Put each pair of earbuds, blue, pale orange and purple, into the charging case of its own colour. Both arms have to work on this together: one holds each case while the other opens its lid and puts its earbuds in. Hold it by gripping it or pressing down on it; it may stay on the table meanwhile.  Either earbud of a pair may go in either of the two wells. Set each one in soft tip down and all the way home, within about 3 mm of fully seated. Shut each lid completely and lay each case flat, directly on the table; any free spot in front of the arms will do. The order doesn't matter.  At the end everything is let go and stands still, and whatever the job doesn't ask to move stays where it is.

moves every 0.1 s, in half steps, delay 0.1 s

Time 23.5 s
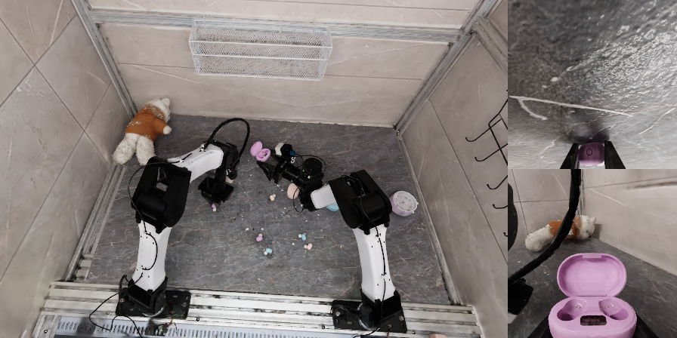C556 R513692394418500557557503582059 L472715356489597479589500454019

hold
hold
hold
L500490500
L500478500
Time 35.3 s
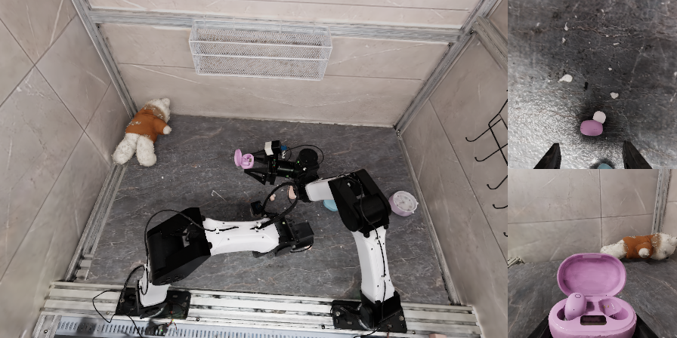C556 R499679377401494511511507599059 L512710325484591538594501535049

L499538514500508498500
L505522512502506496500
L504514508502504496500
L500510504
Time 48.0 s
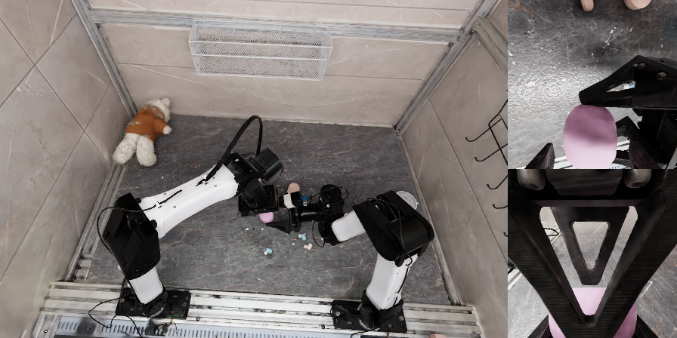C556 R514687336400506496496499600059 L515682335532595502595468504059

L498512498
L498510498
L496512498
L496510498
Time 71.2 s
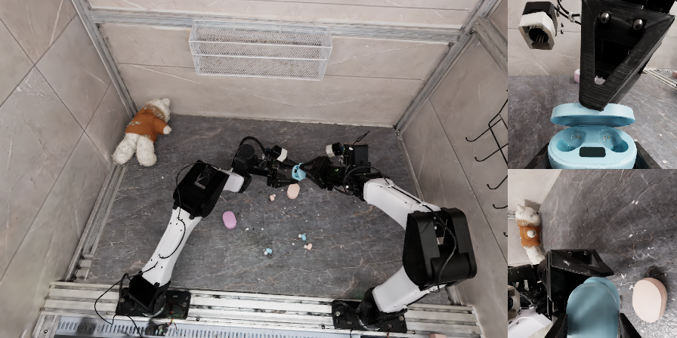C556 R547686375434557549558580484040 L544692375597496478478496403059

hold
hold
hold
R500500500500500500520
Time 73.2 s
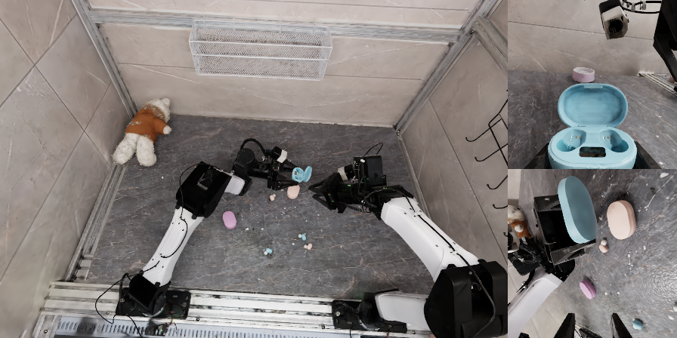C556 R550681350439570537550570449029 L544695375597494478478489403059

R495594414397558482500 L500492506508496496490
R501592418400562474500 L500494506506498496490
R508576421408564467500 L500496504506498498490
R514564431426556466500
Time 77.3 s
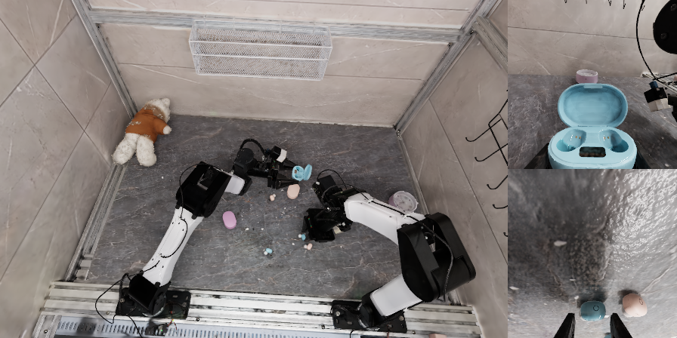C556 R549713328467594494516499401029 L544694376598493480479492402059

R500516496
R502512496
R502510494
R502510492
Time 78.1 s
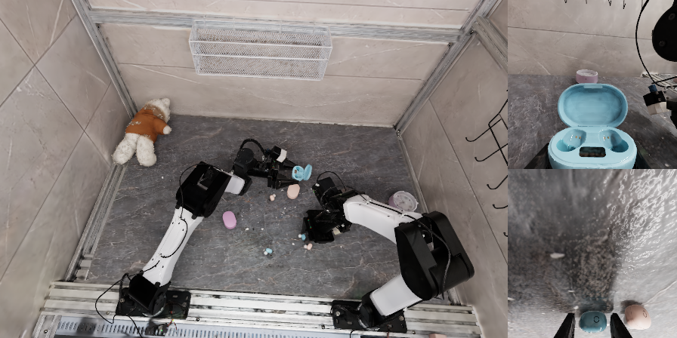C556 R549715328466594494516500401029 L544694376598493480479492402059

hold
hold
hold
R500500498500498500487
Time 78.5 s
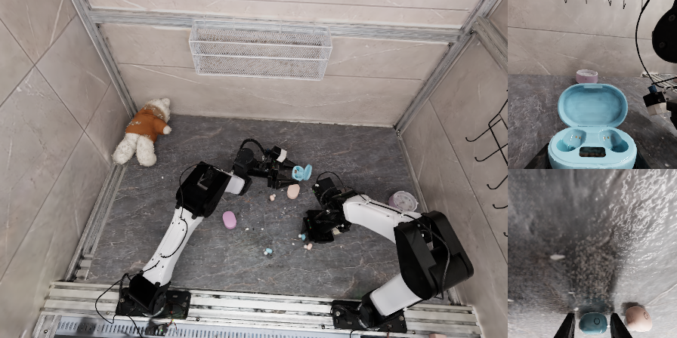C556 R549716328466594494516500401029 L544694376598493480479492402059

R500500498500498500487
R502500498500498500493
R502500498
R500500498
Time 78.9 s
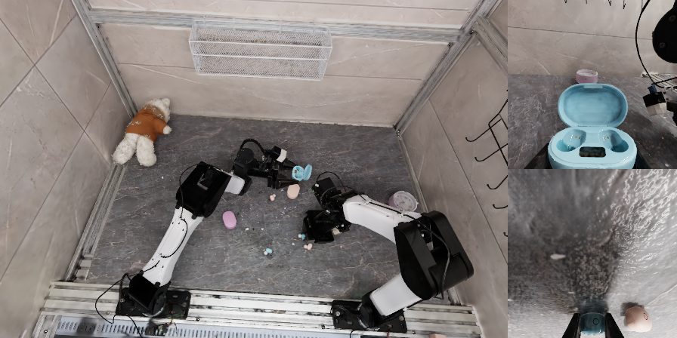C556 R549716328466594494517500402020 L544694376598493480479492402059

R500500500
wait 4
R500486500
R500474500
R501450510506496498500
R499426524514490495500 L500498500
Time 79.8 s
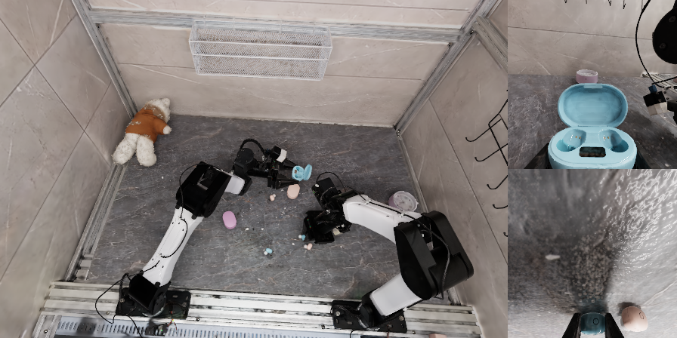C556 R549715327467594492518498402020 L544694376598493480479492402059

R499404558535476486500
R502398576549464477500
R509396588556456467500 L500498502500500502490
R515394591560452461500
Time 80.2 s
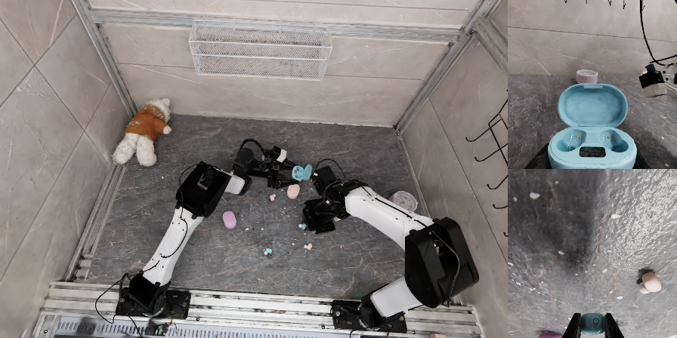C556 R548704335473596503530511405020 L544694376598493480479492402059

R519380589562452456500
R519368587562454456500 L500496502500500504490
R520352579562458454500 L500494502
R522342573560460455500 L500490500
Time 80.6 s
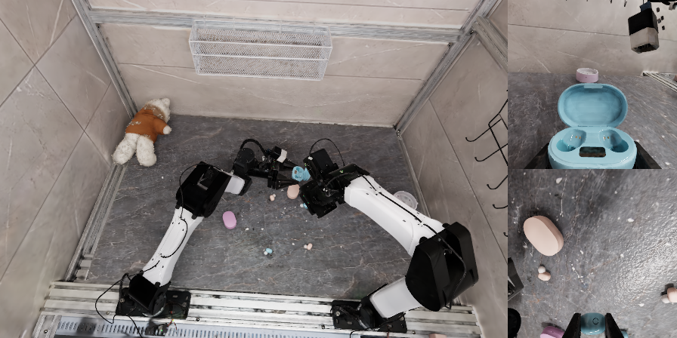C556 R548689347488596524555526421020 L544695376598494480480491403059

R522344573561462448500 L498482500502500502490
R522350575561464445500 L498478500
R509406592561468439500 L498474502
R496456608558472435500 L500474502506500500490
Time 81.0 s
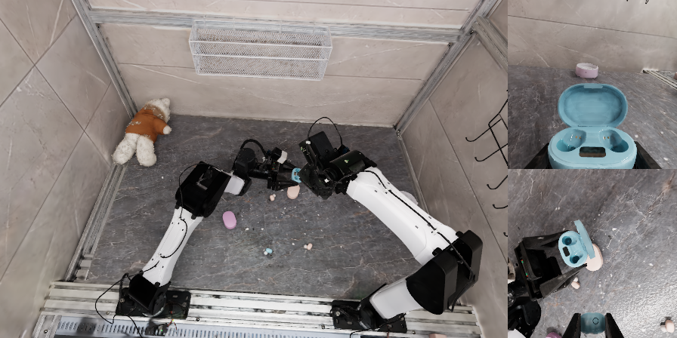C556 R548669358502588548576530443020 L544697376598496480480489403059

R484516613551478437500 L500484502
R478552611545484443500 L498494500
R485556595540490458500
R491538585537496474500 L498508498
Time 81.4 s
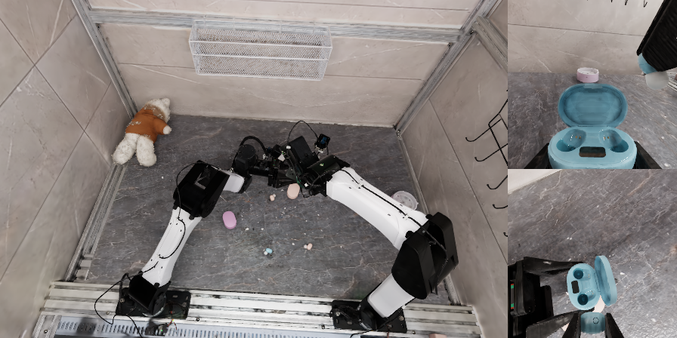C556 R546677370519576562591511459020 L544693376598496480480492402059

R494508572533500488500 L498506500
R497492562530502498500
R501480546524504501500
R502478532520504503500
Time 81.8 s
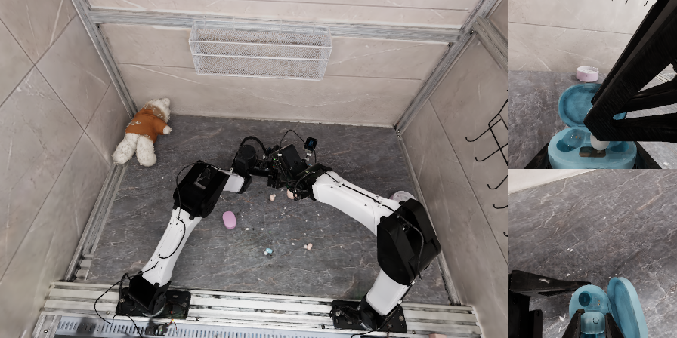C556 R544685377523569569593506464020 L544694376598497480480492402059

R503478526516504503500
R505480522514506503500
R507480520512506501500
R507480518512506501500
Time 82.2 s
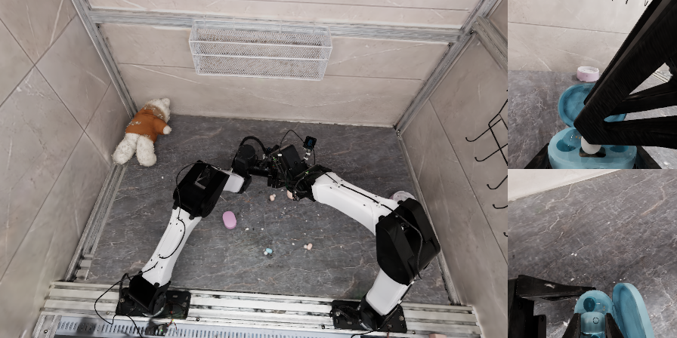C556 R544684378522567571593507465020 L544694376598497480480491402059

R507484516510506501500
R503488512506504502500
R500492508
R498494504
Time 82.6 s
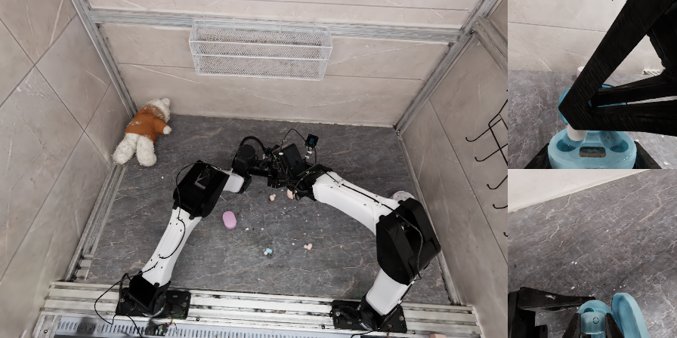C556 R545683380524564573592508463020 L544694376598497480480491402059

R498496502
R498494502
R498494502
R498496502
hold
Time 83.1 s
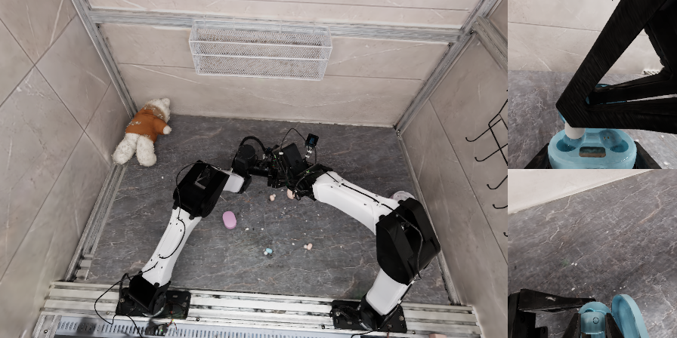C556 R545682380524563574592509463020 L544694376598497480480491402059

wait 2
R504510500
R508520502
R508530502
R506540498496498502500
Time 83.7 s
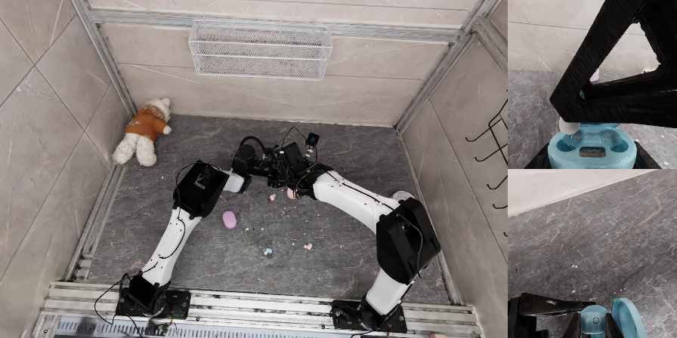C556 R545682381524563574592510462020 L544694376598497480480491402059

R502544494494498500500
R496538492494496500500
R494528492
R496522492
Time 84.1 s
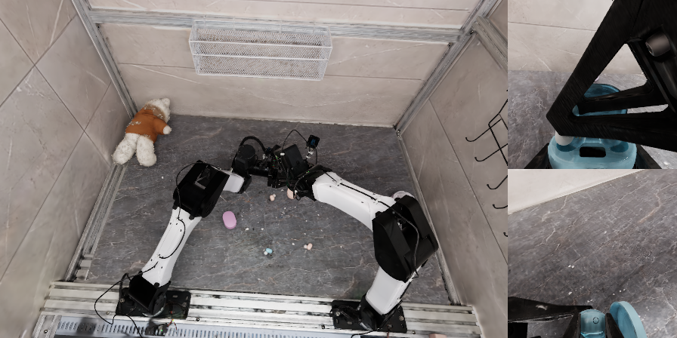C556 R546685382525563573592509461020 L544694376598497480480491402059

R495520490
R495520490
R495520490
R495520490
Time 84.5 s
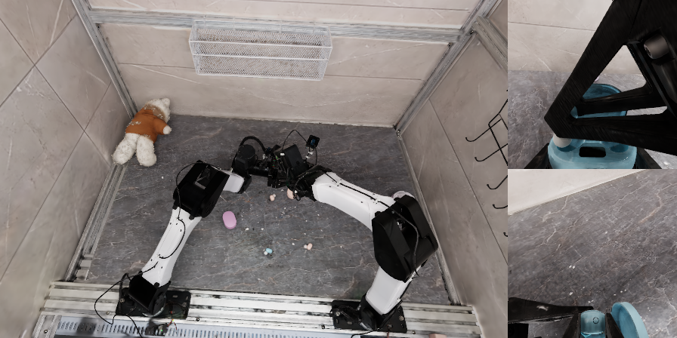C556 R546685382524563574592510461020 L544694376598497480480491402059

R497518490
R498510494
R498504498
hold
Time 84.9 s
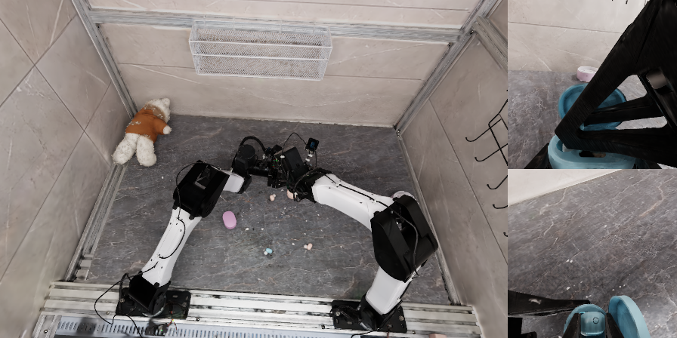C556 R546688380523565573592509462020 L544694376598497480480491402059

hold
hold
hold
R500498500500500500509
R500498500502500500509
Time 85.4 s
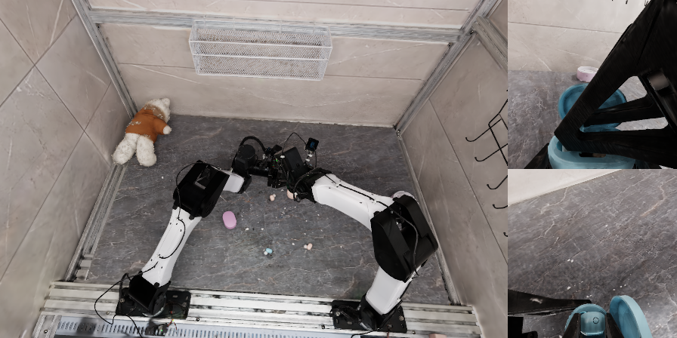C556 R546688381523565573592509462021 L544694376598497480480491402059

R500498500502500500506
hold
hold
hold
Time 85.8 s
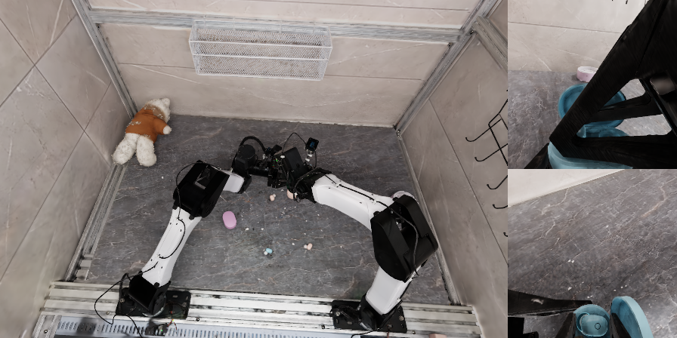C556 R546688381523564573592510463028 L544694376598497480480491402059

R502488494
R499478490
R495454478496500500500
R488430465494498502500
R467414442482490507522 L500500500
R450408423471482514522
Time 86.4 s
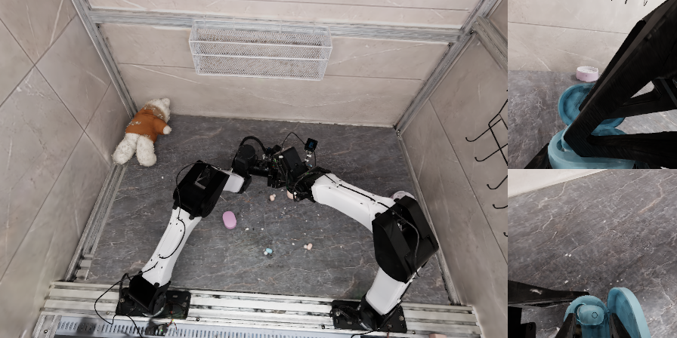C556 R545686378523567570593506464033 L544694376598497480480492402059

R436434395455474519512 L500498500
R437468373441472519500
R444506353429474516500
R449524345423476514500 L500496500
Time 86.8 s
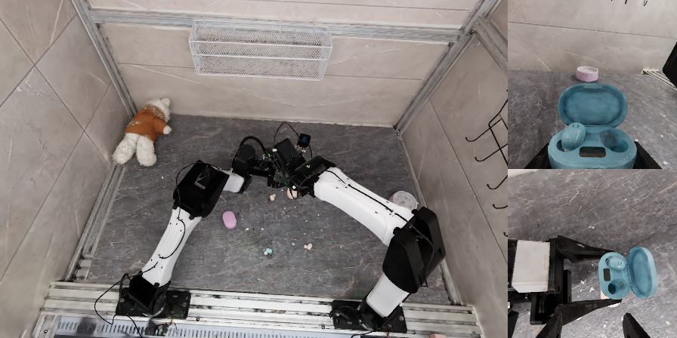C556 R534677366509580559596508475050 L544694376598497480480492402059

R455536342421480512500 L500496500
R457548342420484510500 L500496500
R459564346420490506500 L500494500498498500490
R461574348420494504500 L500494500
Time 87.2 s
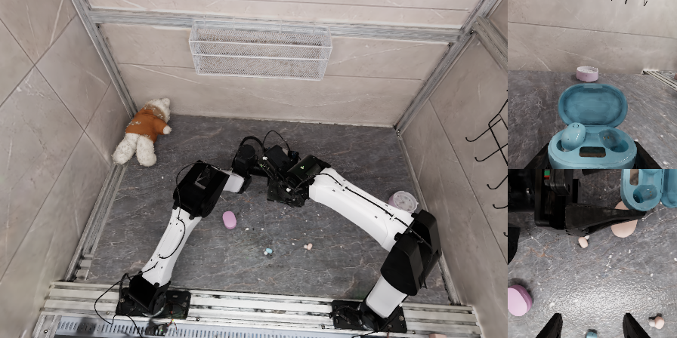C556 R527681348498594533598508483050 L544694376598497480480492402059

R466580358424498502500 L498494500
R474584363428500500500 L498492500
R485584383438502497500 L498492500
R490578400448504497500 L500490502
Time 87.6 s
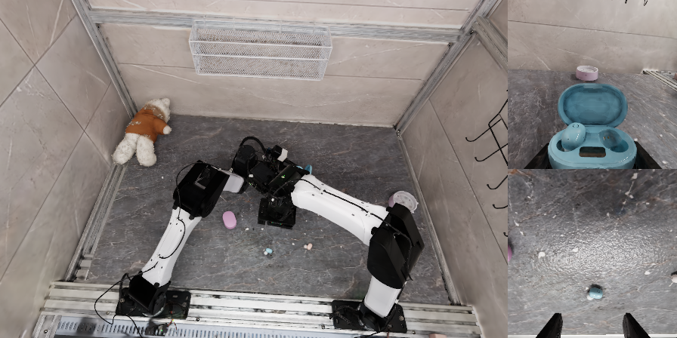C556 R520695328495600496599504486050 L544694376598497480480491402059

R494558434466504498500 L500486502
R496544460480504499500 L500486502
R497524476488504501500 L500486500
R497512482492504500500 L500486500
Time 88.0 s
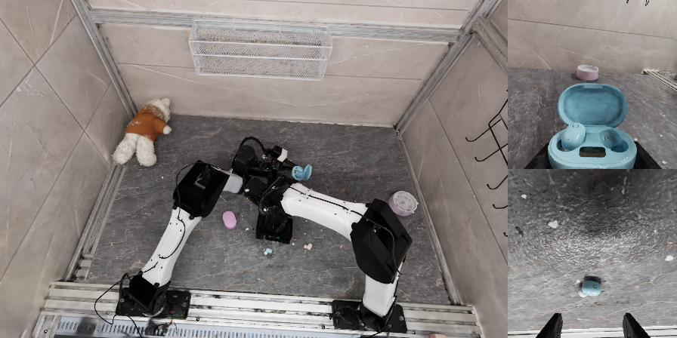C556 R519705319496598481599501485050 L544694376598497481481490402059

R499504484492502498500 L500490500
R503502484492502496500
R505500482492502496500
R505500482492502494500
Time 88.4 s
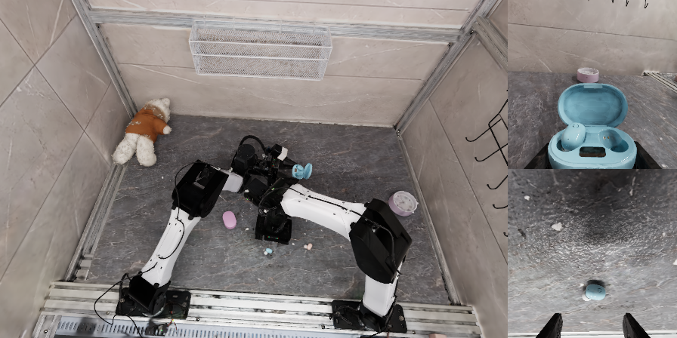C556 R518706320494598481599503485050 L544692376598497481481491402059

R505500484492502494500
R507500486494502494500
R506498492
R502496498
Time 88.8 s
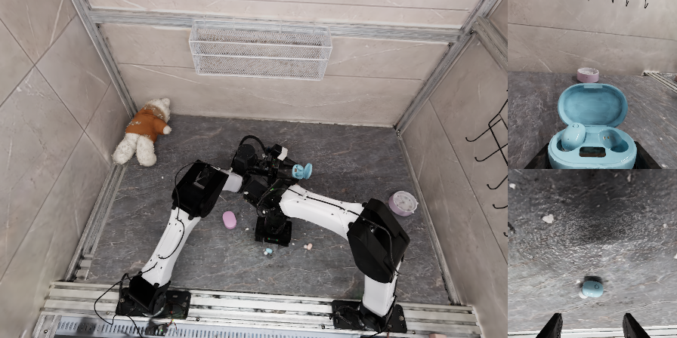C556 R519707318496597478599500484050 L544692376598497481481491402059

hold
hold
R498498502
R498498502
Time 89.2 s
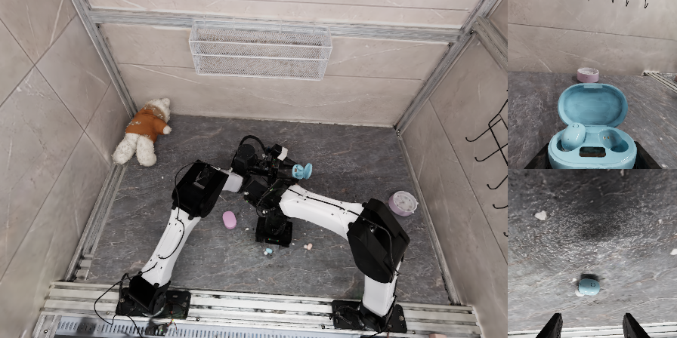C556 R519706317497597477599499483050 L544692376598497481481491402059

R496498504
R496498504
R496498504
R498498502
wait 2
R498512502500502502500
R496526502500506502500
R496542500500510500500
R502556494498512498500
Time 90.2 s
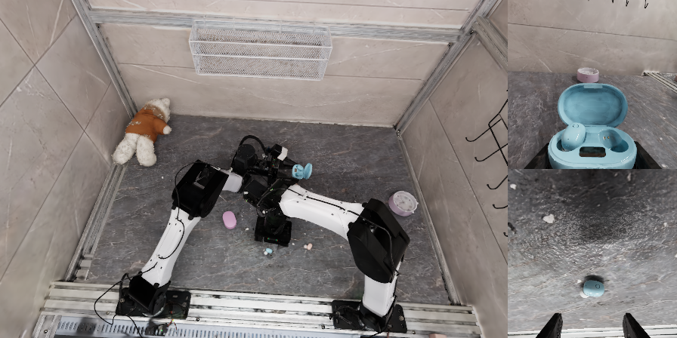C556 R519706318496598478599501483050 L544692376598497481481491402059

R504556492498510498500
R502546494498510500500
R500530496500506500500
R500520498
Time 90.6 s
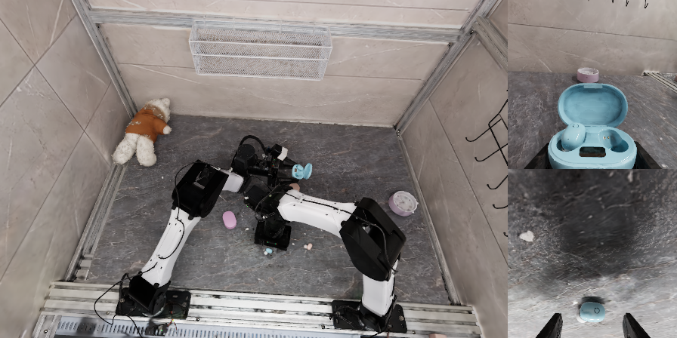C556 R519713317495598478598500478050 L544692376598497481481491402059

R504516496
R506516494
R508516494
R508516494
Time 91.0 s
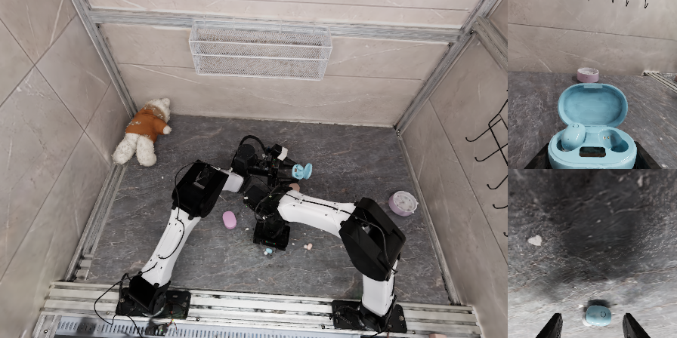C556 R518714318494598479597501477050 L544692376598497481481491402059

R508512494
R506508496
hold
hold
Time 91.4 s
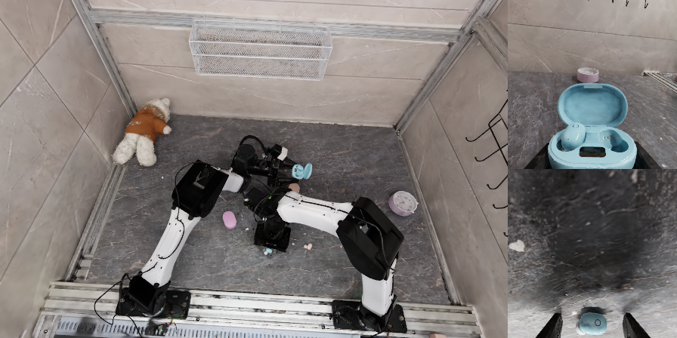C556 R519715317495597478597500477050 L544692376598497481481491402059

hold
R500498500498500500466
R500498500498500500466
R500498500498500500482
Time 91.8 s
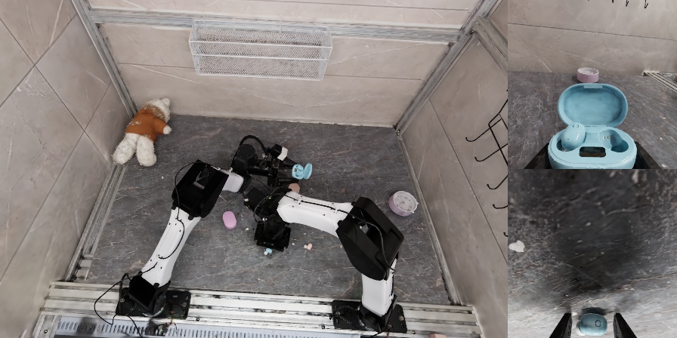C556 R519715317495597478597500477027 L544692376598497481481491402059

R502498500
hold
hold
R502498500500500500507
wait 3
R500488500
R500478502
R499452510504498502500
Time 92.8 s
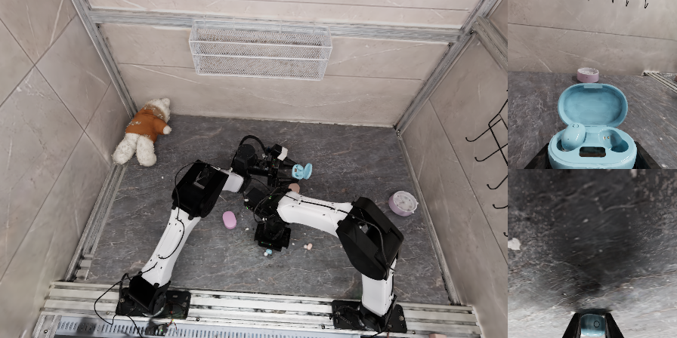C556 R519715316496597477597499477019 L544692376598497481481491402059

R497430520510498505500 L500502500498502500490
R501408548525492509500 L500502498
R510394572539488512500 L500504498
R522388601553484511500 L500504498
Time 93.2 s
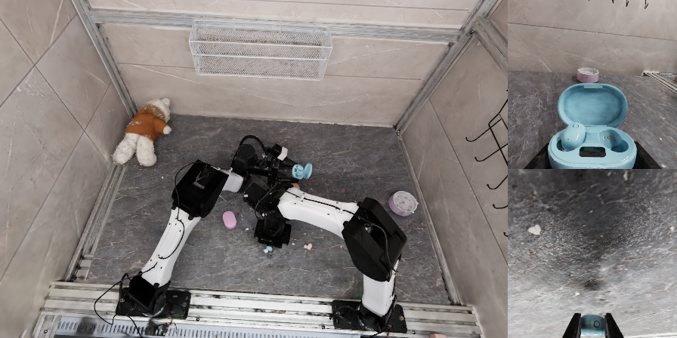C556 R519709319495598480598501478019 L544692376598497481481490402059

R529388617563482509500 L500504498
R537396624568482502500 L500504498
R541400630572482500500 L500506498498502502490
R544402636576482496500 L500506496
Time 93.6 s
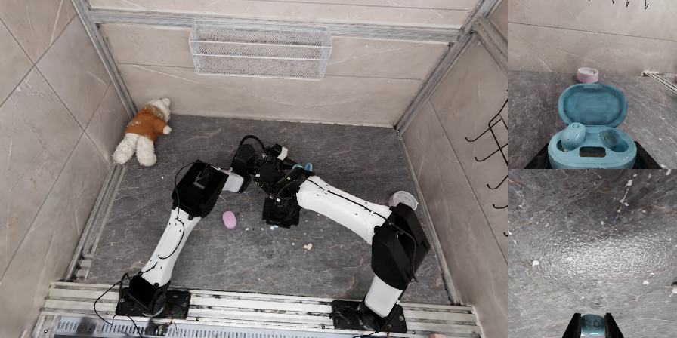C556 R524695333492600504599508486019 L544692376598497481481490402059

R546400642580484494500 L500506496
R552402643582488489500 L500506498
R560404641581492485500 L500506498
R567420628577498480500 L500504498
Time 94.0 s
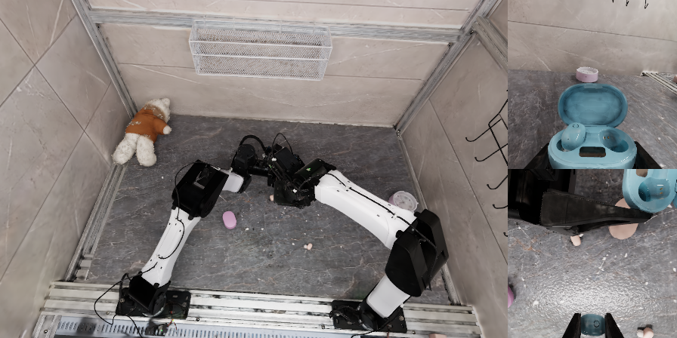C556 R532685351496594533600506495019 L544693376598497481480489403059

R567434618571502478500 L500506498
R550458601559502483500 L500504498
R535476590549502489500 L500504498
R516482571538502496500 L500504498
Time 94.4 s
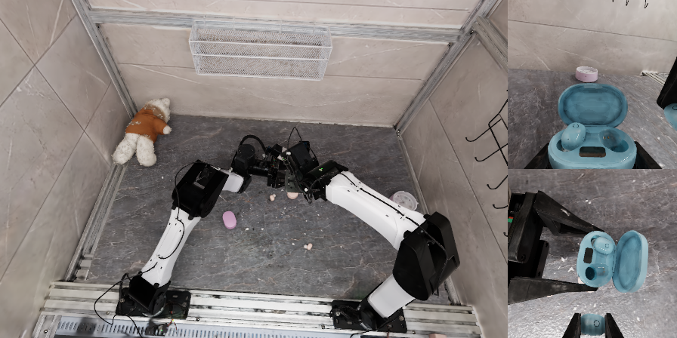C556 R541682363505585553600497496019 L544693376598497480480489403059

R503486558530502500500
R496480544524502503500
R498486532520502501500
R499486524516502501500
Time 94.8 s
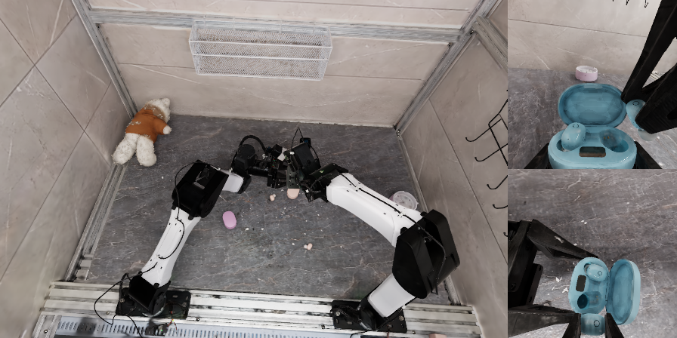C556 R543683370506579562600495496019 L544693376598497480480489403059

R501484522514504501500
R501482522514504501500
R501482522514504501500
R499484518512502501500
